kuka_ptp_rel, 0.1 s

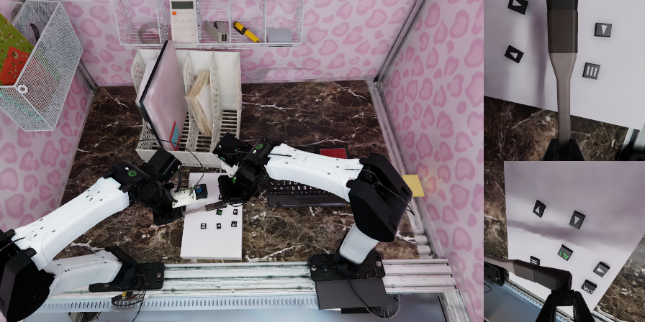R joints 53 95 69 -47 -19 44, 172 15 115, -10 41 -90, 18 -89 -43, 15. L joints -37 68 47 -59 10 40, 148 152 103, 1 -24 -97, -98 -20 3, 10. Camera -137 -27 875, 50 0 -87, -4 -100 -2

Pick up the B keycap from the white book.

R: GRIP(10.3)
L: GRIP(0.0)
